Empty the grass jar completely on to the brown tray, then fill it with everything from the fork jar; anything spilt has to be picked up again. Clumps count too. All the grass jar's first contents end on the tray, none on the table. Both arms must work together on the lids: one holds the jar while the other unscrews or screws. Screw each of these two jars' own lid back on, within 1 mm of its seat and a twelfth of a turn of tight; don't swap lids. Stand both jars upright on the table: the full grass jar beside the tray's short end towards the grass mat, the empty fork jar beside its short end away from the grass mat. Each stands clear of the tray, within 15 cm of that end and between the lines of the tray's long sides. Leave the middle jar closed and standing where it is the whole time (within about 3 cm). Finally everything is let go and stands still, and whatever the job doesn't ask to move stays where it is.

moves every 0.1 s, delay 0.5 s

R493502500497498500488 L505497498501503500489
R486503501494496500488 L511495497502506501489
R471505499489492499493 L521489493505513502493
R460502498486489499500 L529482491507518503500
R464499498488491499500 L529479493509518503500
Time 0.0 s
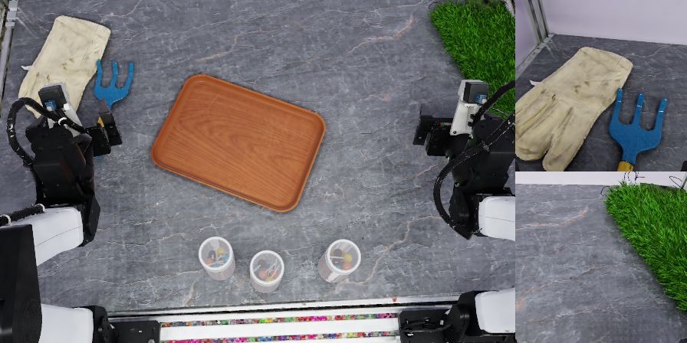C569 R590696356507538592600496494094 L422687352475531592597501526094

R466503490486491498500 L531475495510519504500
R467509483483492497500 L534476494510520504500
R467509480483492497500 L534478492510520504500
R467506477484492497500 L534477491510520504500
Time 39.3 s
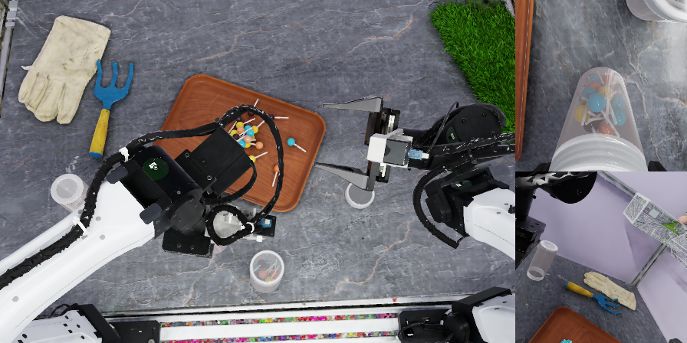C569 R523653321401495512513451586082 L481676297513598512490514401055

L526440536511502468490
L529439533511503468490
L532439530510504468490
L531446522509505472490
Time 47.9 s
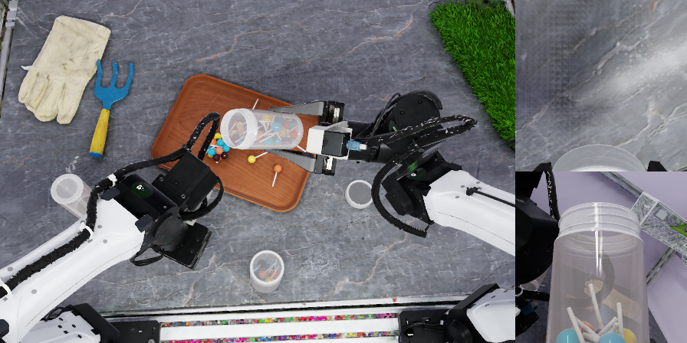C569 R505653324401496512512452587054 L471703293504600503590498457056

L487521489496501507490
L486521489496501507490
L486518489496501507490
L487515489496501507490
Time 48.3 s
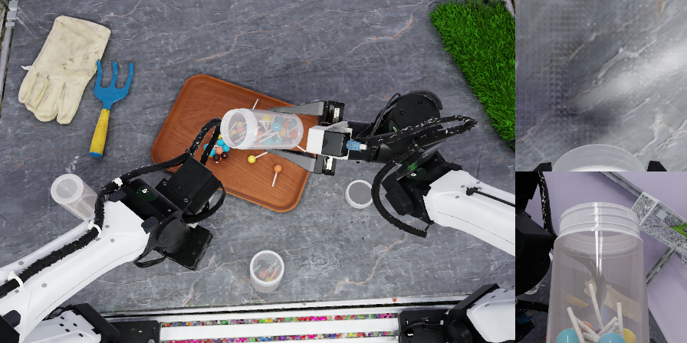C569 R505653324401496512512451587054 L472706293504600504590499456056

L487512489496501507490
L486512488495501508490
L485512487495501508490
L485512488495501508490
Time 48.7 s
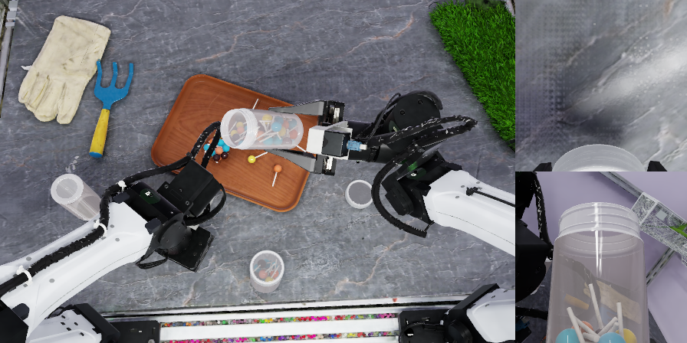C569 R505653324401496512512451586054 L472709293504600504590499456056

L487509489496501507490
L491505493497501505490
L494502495498500503490
L496501496
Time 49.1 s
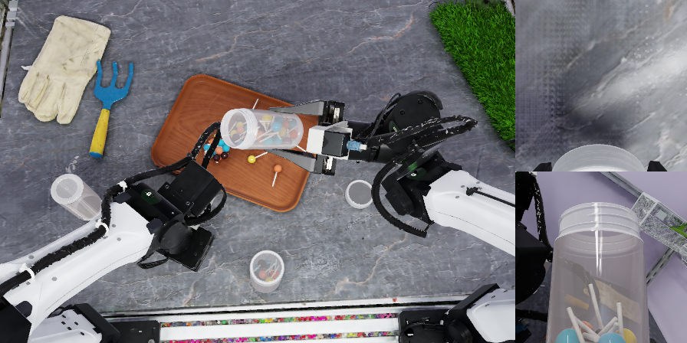C569 R505652324401496512512451586054 L472710293503600504590499456056

L497501497
L499500498
hold
hold
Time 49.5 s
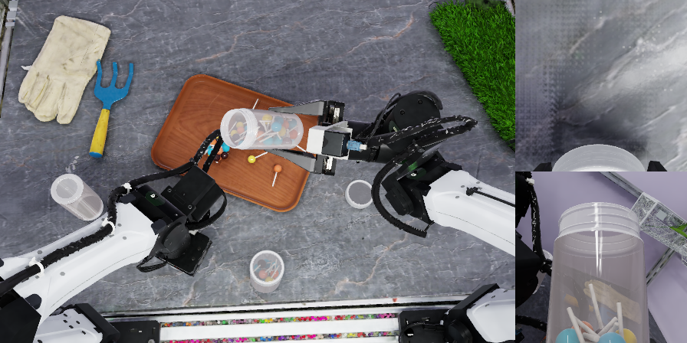C569 R505652324401496512512451586054 L469712292498600502589502455056

hold
hold
L501502501
L501504501
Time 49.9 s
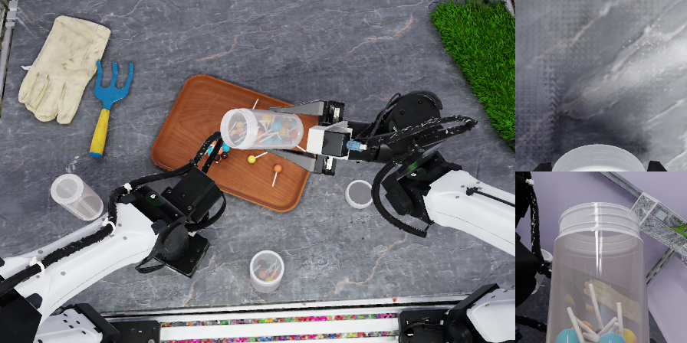C569 R505652324401496512512451586054 L469713291497600501589503455056

L501504501
L501502501
L503501503501500498528
L503500503502500498528
L503500503502500498525
L503500503
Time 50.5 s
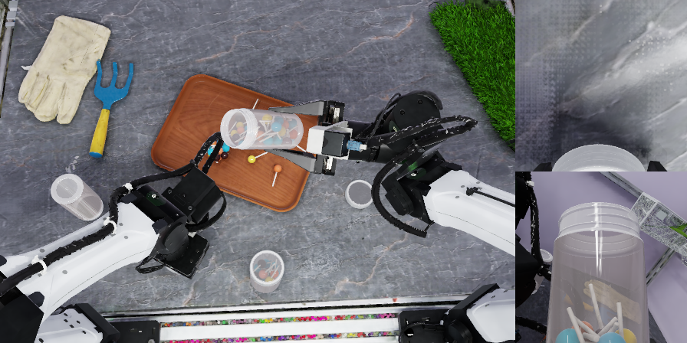C569 R505652324401496512512451586054 L468713290496600500589503455056

L503499503
L502499503
L501492502501501499500
L501485501500502500500
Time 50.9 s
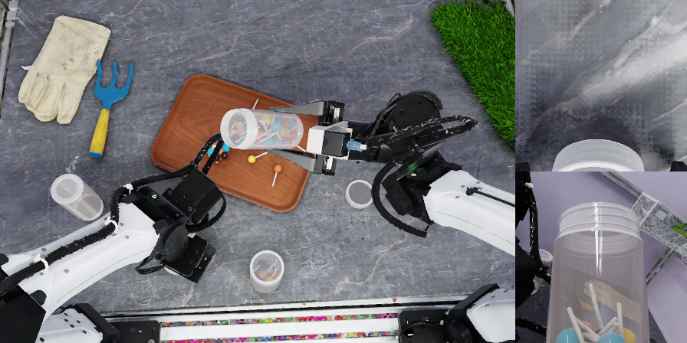C569 R505652324401496512512451586054 L468714290496600500589503455082

L499473500499507503500
L498463501498513506500
L494462501497518509500
L488466498495522512500
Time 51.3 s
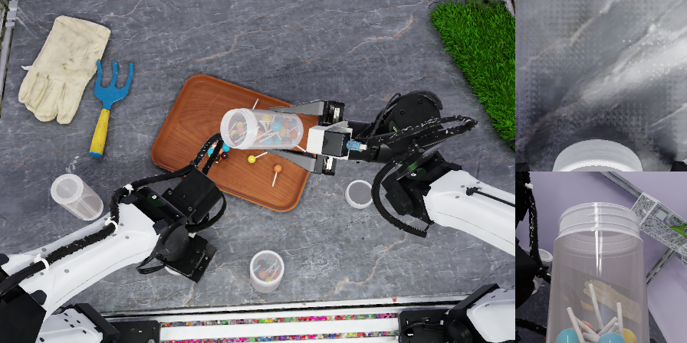C569 R505652324401496512512451586054 L468714291497600501589503455082

L479474497494524515500
L475480498494525517500
L471488502494526518500
L469492505494526518500
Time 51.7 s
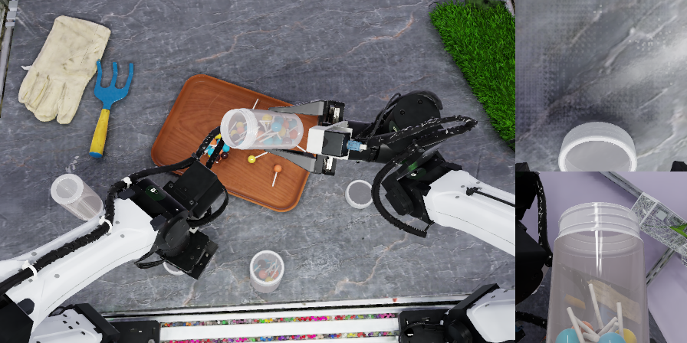C569 R505652324401496512512451586054 L470705292496600502585505448082

L468494509494526518500
L468495513494525518500
L469494515494525518500
L469493515494525518500
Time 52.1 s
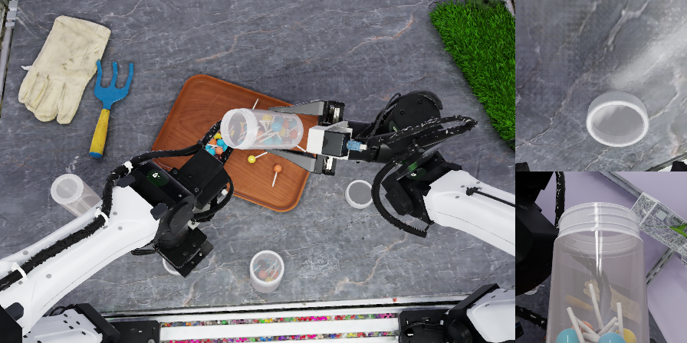C569 R505652324401496512512451586054 L466699293484599500570512430082

L471489515494525517500
L472486515494525517500
L474483516493525517500
L475481515492525518500
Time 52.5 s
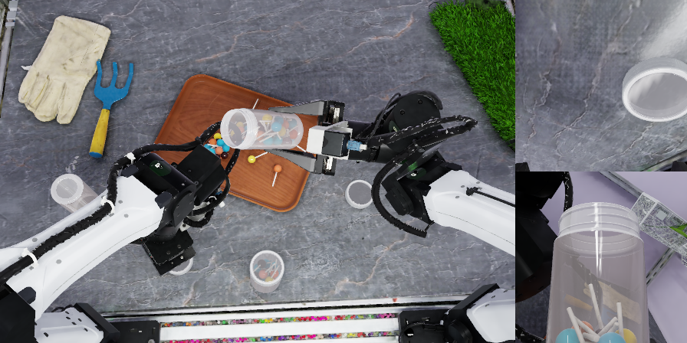C569 R505652324401496512512451586054 L457700295469595501550517415082

L476479515492525518500
L477477515492525519500
L477478514492525519500
L478479513492523518500
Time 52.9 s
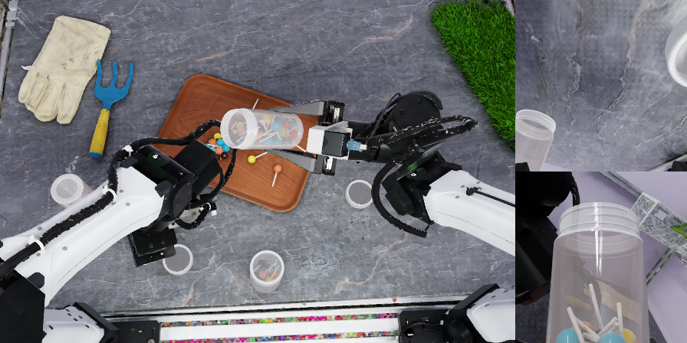C569 R505652324401496512512451586054 L450698299457590506527519405083

L481483510493518515500
L483485509494515513500
L485486508495513512500
L486487507496511511500
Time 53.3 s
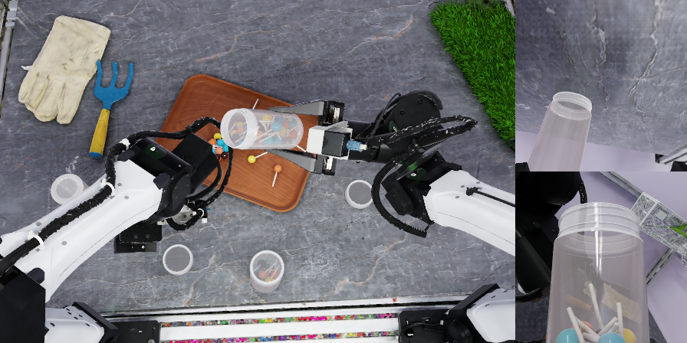C569 R505652324401496512512451586054 L445693303446583513501516401083

L487487507496510510500
L489489505497508508500
L489489505497508508500
L489490505498508508500
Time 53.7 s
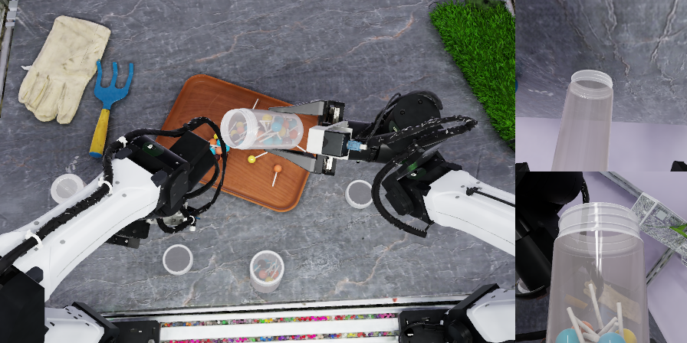C569 R505652324401496512512451586054 L441691306440578518484510402083

L491491504498506507500
L492493502499504505500
L494494501499502504500
L495495500499501503500
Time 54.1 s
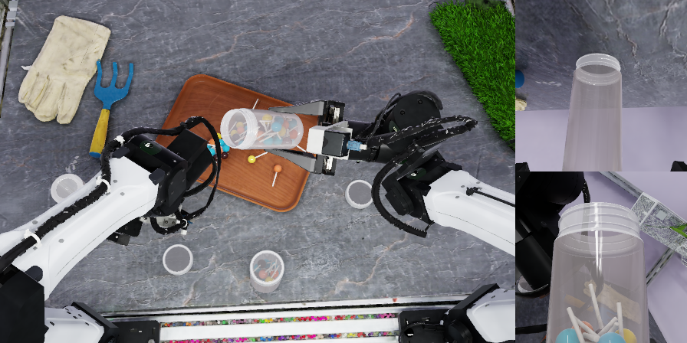C569 R505652324401496512512451586054 L439689307436574521475505403083

L495495500
L495495499
L495496499
L497496499
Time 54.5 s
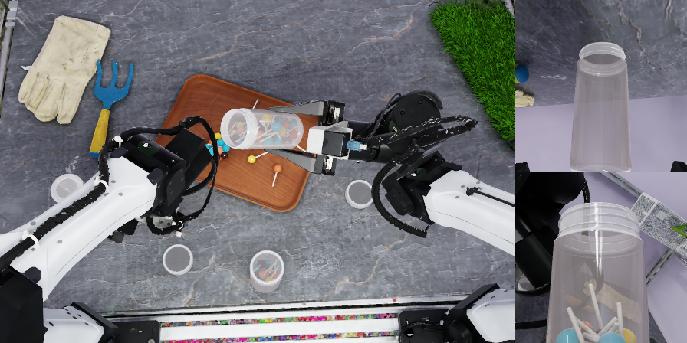C569 R505652324401496512512451586054 L438688308435572523470503405083

L498497499
L499498499
hold
hold
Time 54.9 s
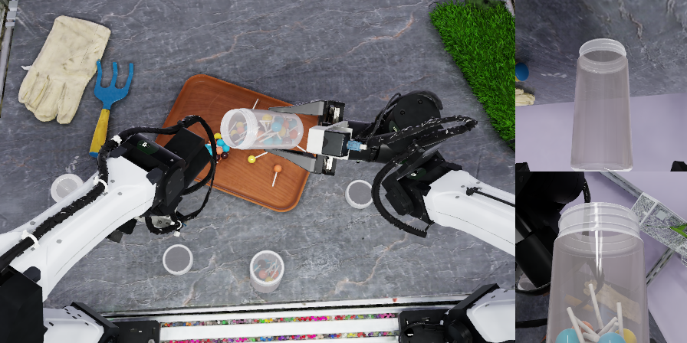C569 R505652324401496512512451586054 L437688309434572523470503405083

hold
hold
hold
L495503503
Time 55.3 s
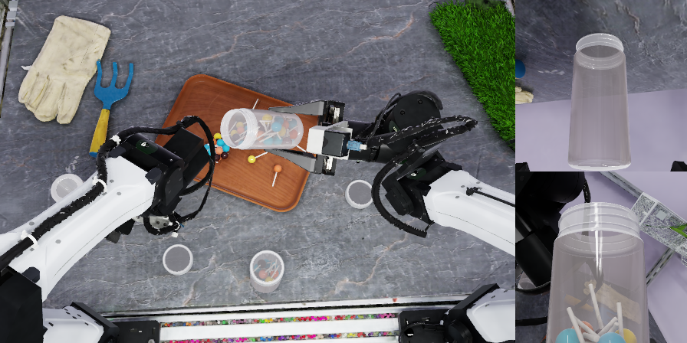C569 R505652324401496512512451586054 L436687308433571522469501405083

L489508505
L480518509
L474527512
L482523511
L486522514502504499500
L487523516504505499500
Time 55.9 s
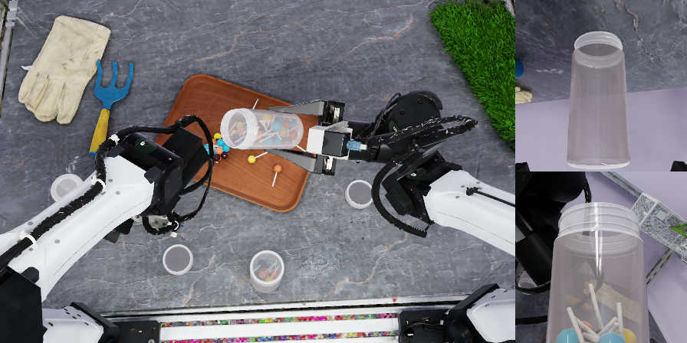C569 R505652324401496512512451586054 L435687309433571522470501404083

L487523513503504499500
L489519511503503499500
L498511512503503499500
L500508509503502499500
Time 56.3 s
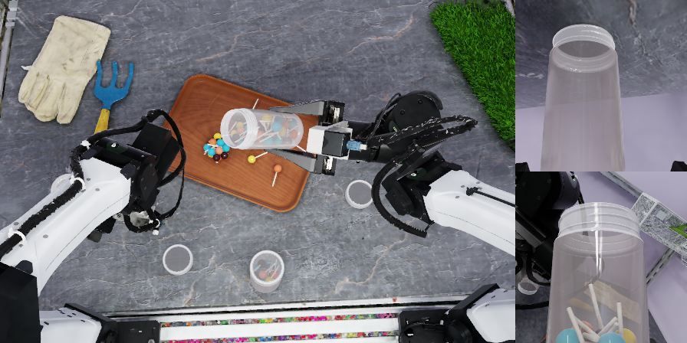C569 R505652324401496512512451586054 L427693310432571519472499404083

L501506505
L501506503
L501506501501501500460
L501506501500501500460
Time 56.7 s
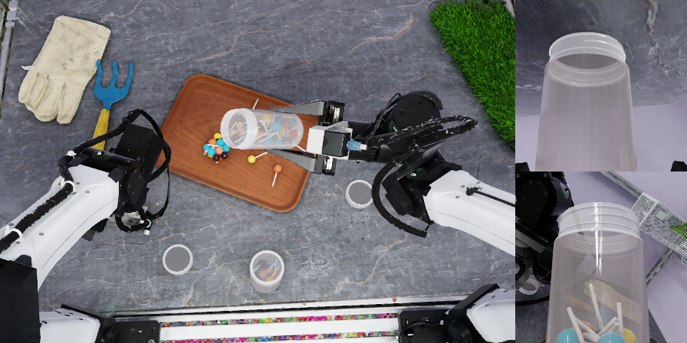C569 R505652324401496512512451586054 L422698312433571521471500404083

L500506500500501500460
L501505500500500500460
L501505499500500500460
L501505498499500499460
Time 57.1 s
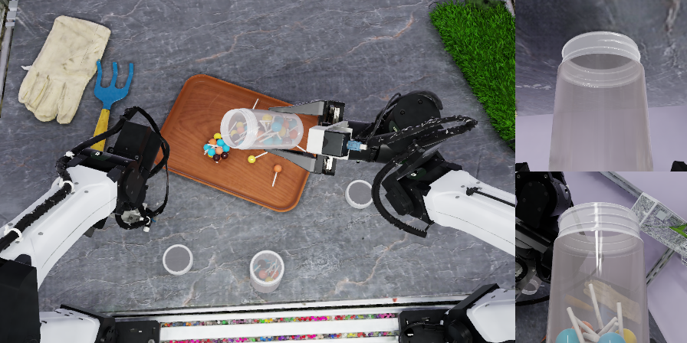C569 R505652324401496512512451586054 L422698313434571523470502405064

R500499497501502500490 L502497498
R501498495502503499490 L504489498500501497490
R501497491503506498490 L511476497502504493490
R502501488503509496490 L518464496504507489490
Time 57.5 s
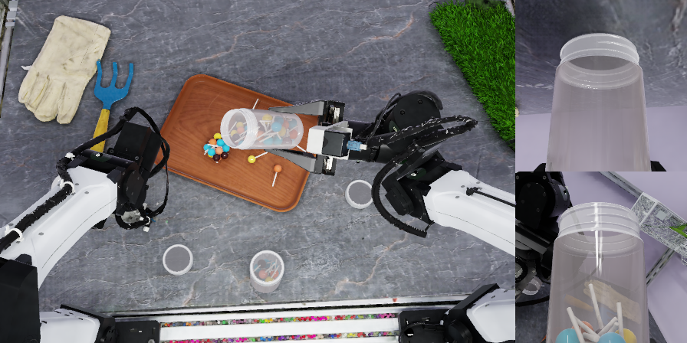C569 R505652324401496512512451586054 L422698314433570524469502405055

R500508489501508495490 L517463498504507489490
R500512490501509493490 L522462498505510487490
R501515492501511492490 L524464494504512486490
R501517493500509492490 L522470493503512488490
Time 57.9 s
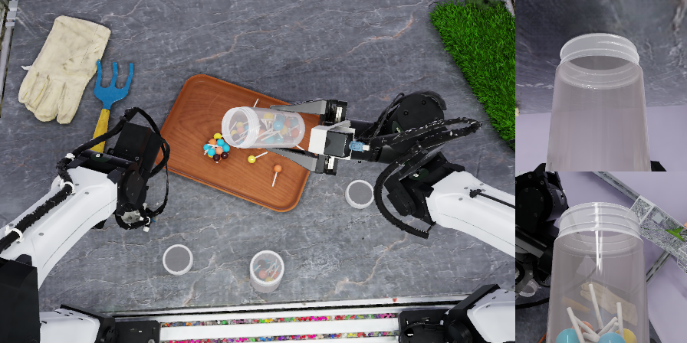C569 R506649323401494514515448584054 L422697313434571524469503405055

R502515491501510493490 L524466494504513486490
R503514492502511492490 L526465493505513484490
R502516493501510492490 L523470495504511487490
R503514493502510492490 L525465494506512485490
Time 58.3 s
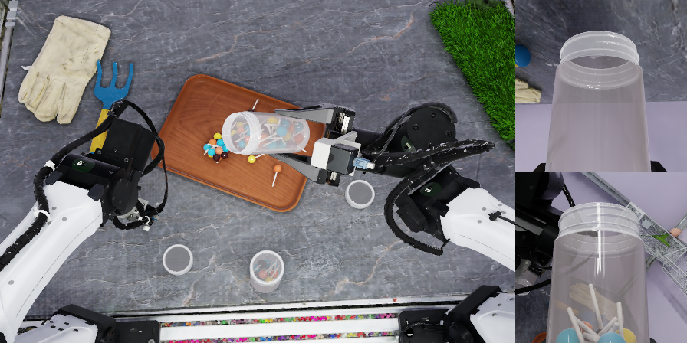C569 R506646318402494520520444580054 L428687312445576535462514409055

R503514493502512492490 L527464494506514484490
R502517494501510492490 L524468494505512486490
R504514492502510492490 L526463494507513485490
R505513494502512491490 L528462493507514484490
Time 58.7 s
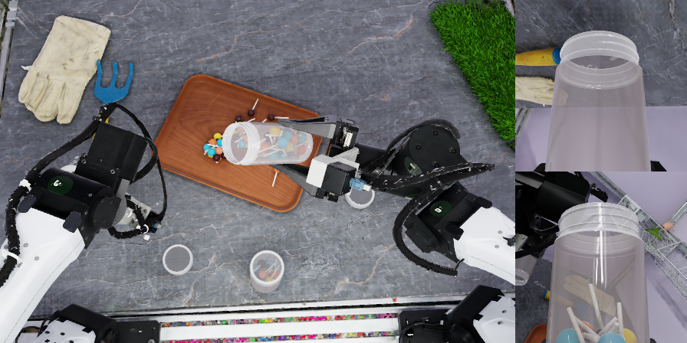C569 R507644314404496527524440576054 L434678311460580545455525415055

R504515494501510492490 L524467494506512486490
R505513493502511492490 L525462493508513484490
R507515494503512491490 L528460491508514483490
R505516495502510491490 L525464492507513485490
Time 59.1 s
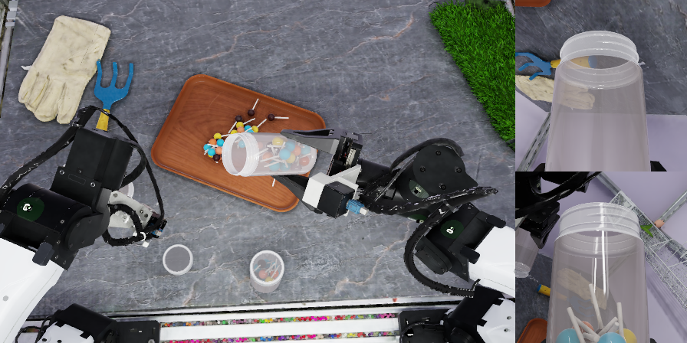C569 R508643311406497534528436571054 L440670309475581553450536421055

R507514494503511491490 L527460491508514483490
R507513495503512490490 L528459489508515482490
R506513495503510491490 L525462490508513484490
R507511495504511491490 L527459490509514483490
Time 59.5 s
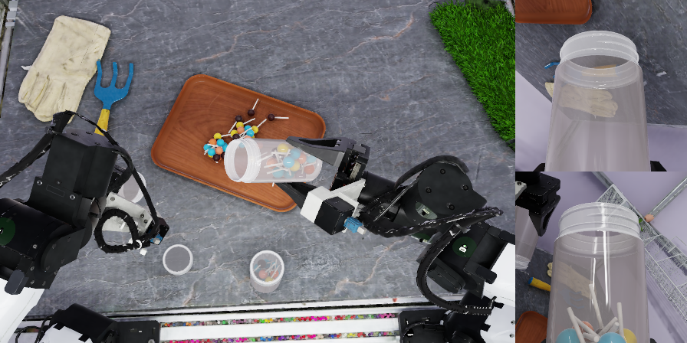C569 R509641307409499542531432567054 L445662308491580560447547429055

R508509495504512491490 L529457489509515482490
R506509495504510492490 L525460490509513484490
R509505494505511492490 L527456489510514482490
R510503495505512492490 L530454488511515481490
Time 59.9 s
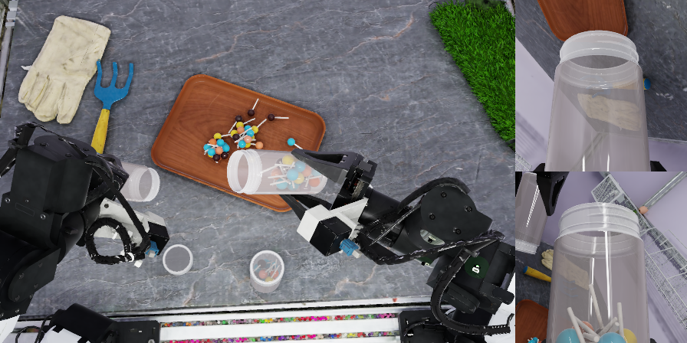C569 R510641303412501548533428562054 L451652305509575566447560440055

R508503495505510493490 L527457490510513483490
R508501498504509494490 L528451490512514482490
R507500502504509495490 L528450490512514481490
R505499500503507496490 L528450490512513481490
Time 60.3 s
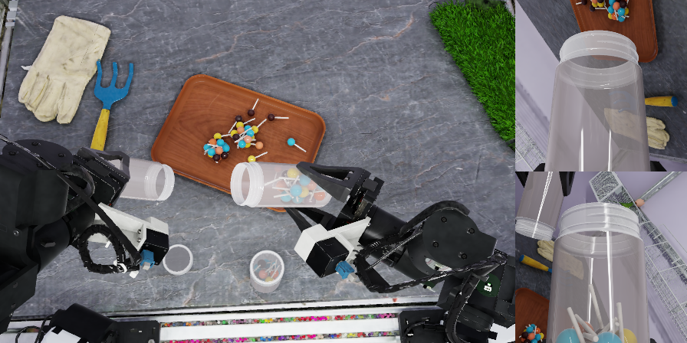C569 R512641300416503555534424556054 L457645303525569568449569449055

R503498500503505497490 L527453490512512482490
R502497501502504498490 L526458490510511484490
R501496501502502499490 L523462491510509485490
R499496501 L519463492509507486490
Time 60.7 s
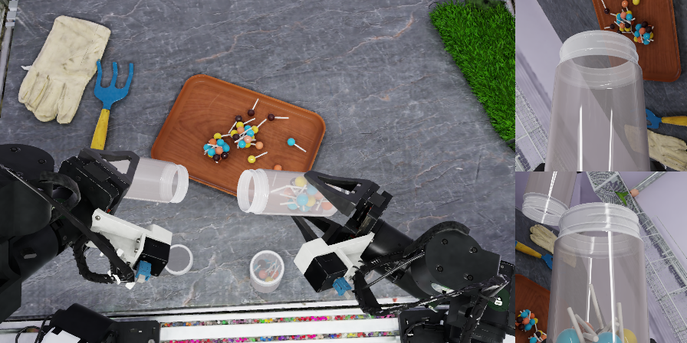C569 R515641297421505561534421551054 L463637301540562568453577457055

R498496500 L516465494509505487490
R498496500 L512468495508504489490
R498497500 L512471495507503490490
R498498500 L511474496507502491490
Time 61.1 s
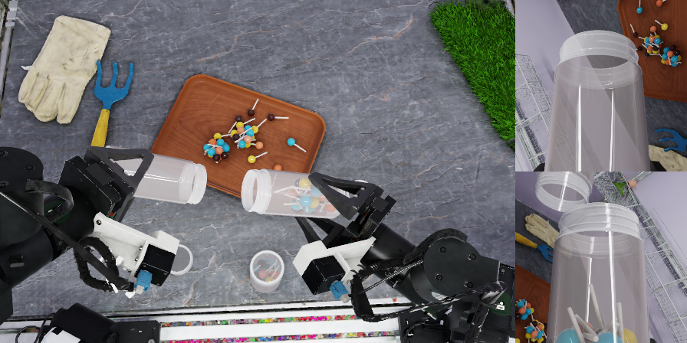C569 R516642297423506564534419549054 L469631299552555566456583465055

L512475497507501491490
L510477499507500492490
L506479500506499492490
L503481501505498493490
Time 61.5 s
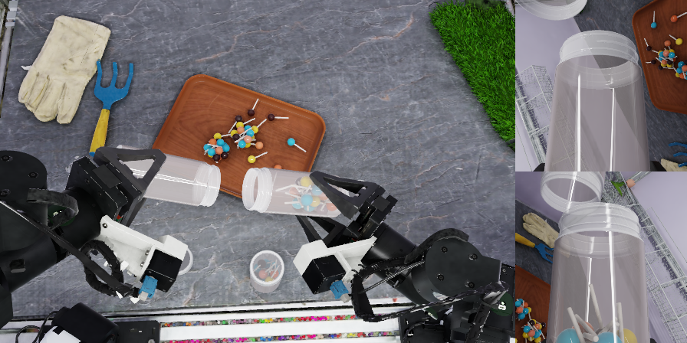C569 R516641297423505564534419548054 L473629298557551564459586469055

L502482501505499493490
L502482500505500493490
L502482500504500493490
L502482499504500494490
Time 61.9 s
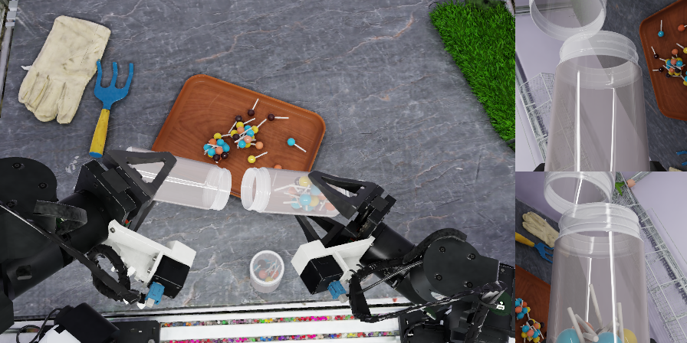C569 R515641297423506564533418547054 L476628297560549564460587472055

L503483498504501494490
L502485498504501495490
L501488498503501496490
L501492499
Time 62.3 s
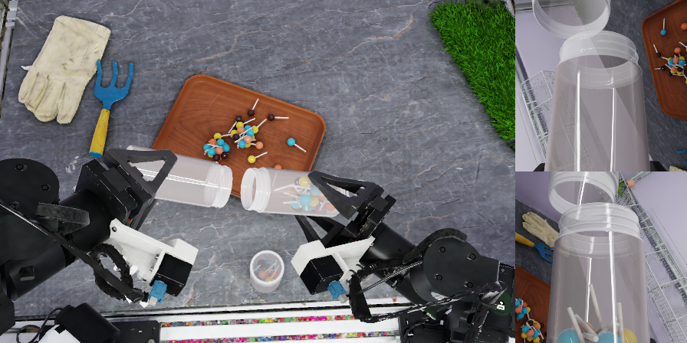C569 R515641297423506564533418547054 L476627297559548565461587472055

L501496499
hold
hold
hold
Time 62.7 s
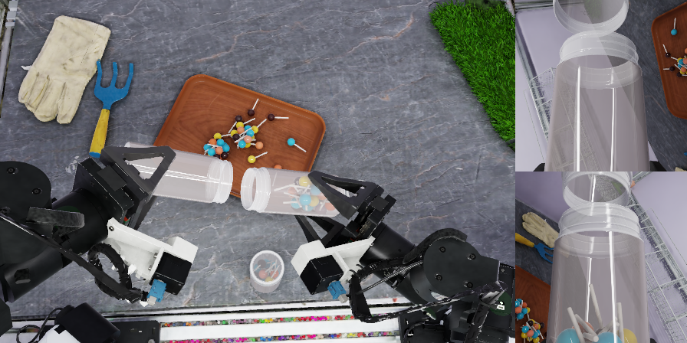C569 R515641297423506564533418547054 L476624297561543567464590474055

hold
hold
L499502501
hold
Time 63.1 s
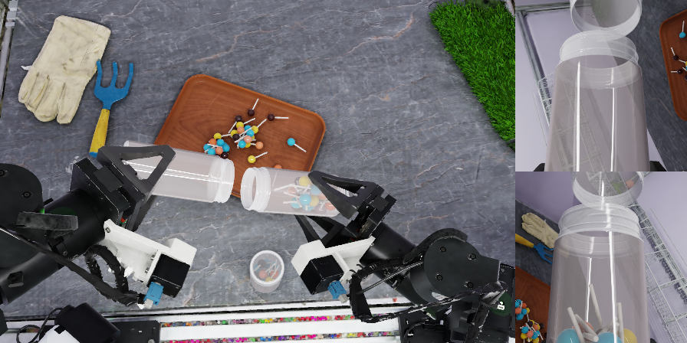C569 R515641297423505564533418547054 L477623297562541566466591476055

hold
hold
hold
hold
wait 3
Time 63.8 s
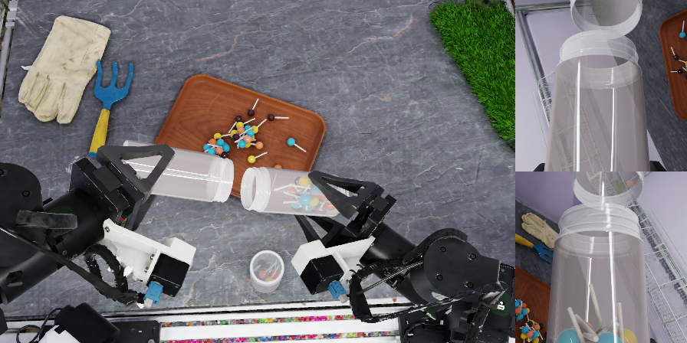C569 R515640297423505564534418547054 L476623297562541566466591476055

R500500499499501499490
R501500499499502499490 L501502500
R501500500498504497490 L501502500
R503504501497506495490 L501502500
R503506502497506494490
R504507502497506494490
R504508503498505495490
R503508502498503496490
R503507502499502497490
R502507501499501497490
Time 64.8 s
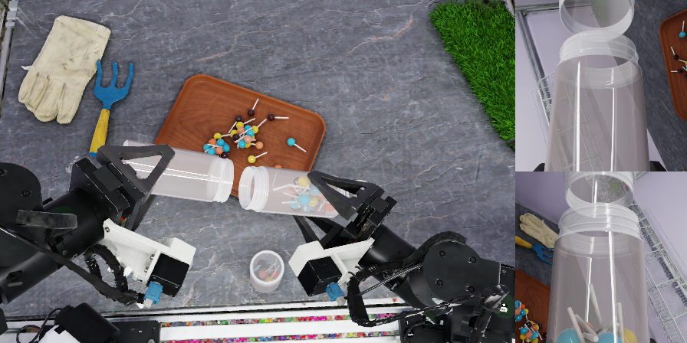C569 R515638296425507566534419547054 L476623297562542566465591476055

R502505501
R501503500
hold
hold
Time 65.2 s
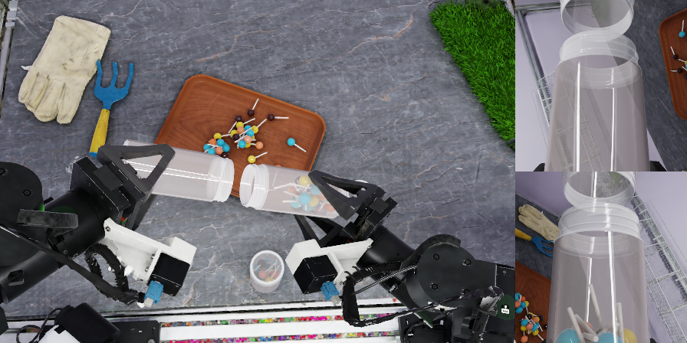C569 R515639297427509568534418547054 L476623297562542567465591476055

hold
hold
hold
R500498500501500499490 L501500500500499499490
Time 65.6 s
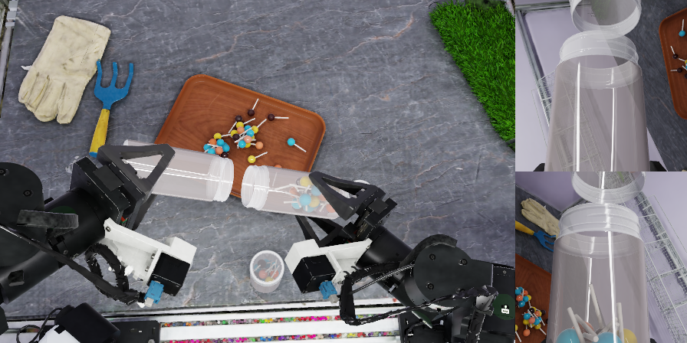C569 R516640297428511568532418547054 L476623297562542567465591476055

R500496501502500496490 L503500500500499497490
R501492501504500493490 L505498500500498495490
R501489502506500490490 L505494501502497491490
R503488503508501487490 L506488501504497488490
R504489503509501484490 L506485502505496485490
R506489503510501482490 L508482503505497483490
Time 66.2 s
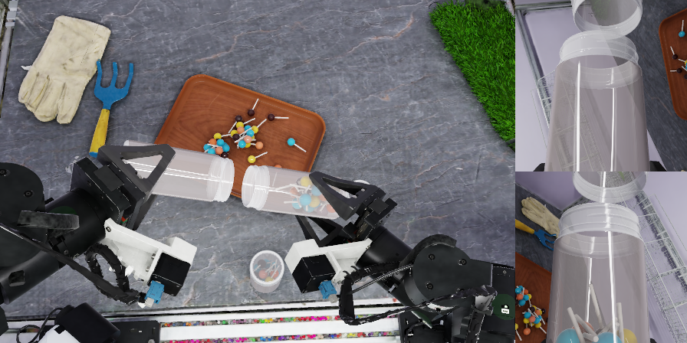C569 R516640297428512569532418547054 L477624297562542566465590475055

R507490503510500481490 L510481503505497482490
R507491503510500481490 L511481504504497481490
R507492504509500481490 L512481503504498481490
R509495504509501482490 L510482504504498481490
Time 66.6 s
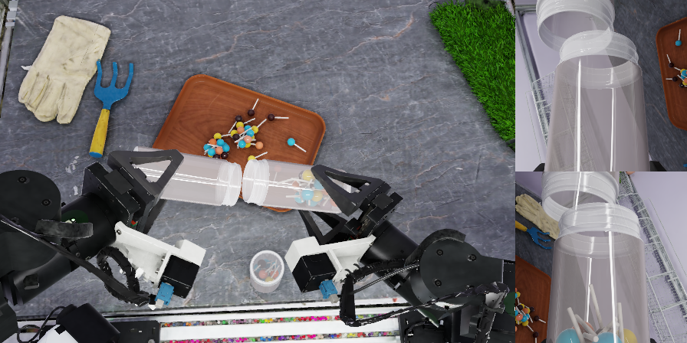C569 R516634298429512570526413542054 L479626297563540566471592473055

R509496504508501483490 L508482504504498482490
R507501503506500486490 L505482502504498486490
R507501504505501488490 L505482502504499487490
R506501503504500489490 L504483501504499488490
